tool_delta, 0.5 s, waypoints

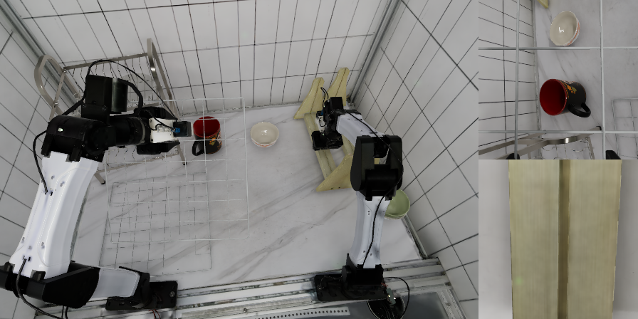R 297 841 609, -3 96 27, 100 0 10, 47. L -176 494 413, 49 67 56, 2 63 -77, 52. Camera 864, -2 83 55, 100 3 0

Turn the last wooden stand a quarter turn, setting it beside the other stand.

R508506510498506500455 L500500499500500501460
